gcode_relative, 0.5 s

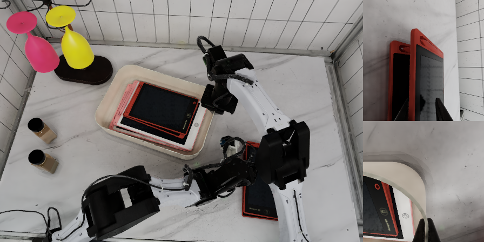R 437 -100 71, 1 7 -100, -30 -95 -7, 3. L 263 -220 37, 44 -72 -53, -3 -60 80, 27. Camera 14 -3 877, 43 1 -90, 5 -100 1

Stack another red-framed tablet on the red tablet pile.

T1 G91 G1 X0.0 Y0.0 Z0.0 A0.0 B0.0 C0.0 S0.0
T2 G91 G1 X-19.0 Y58.1 Z52.3 A1.9 B1.6 C6.9 S28.1
